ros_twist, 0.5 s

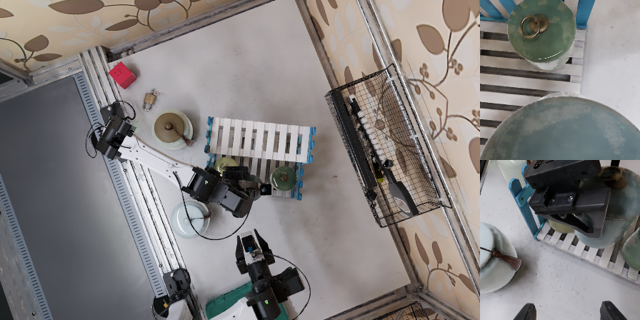R 288 -161 213, 3 79 -62, 100 -4 0, 45. L 337 -28 173, 45 -15 -88, -36 -93 -3, 79. Camera 326 3 1296, 2 5 -100, 93 -36 0

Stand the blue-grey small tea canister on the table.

right_twist: {linear: {x: 0.000, y: 0.000, z: 0.000}, angular: {x: 0.00, y: 0.00, z: 0.00}}
right_gripper: {position: 0.045}
left_twist: {linear: {x: -0.129, y: 0.063, z: 0.137}, angular: {x: 0.00, y: -0.01, z: -0.16}}
left_gripper: {position: 0.038}
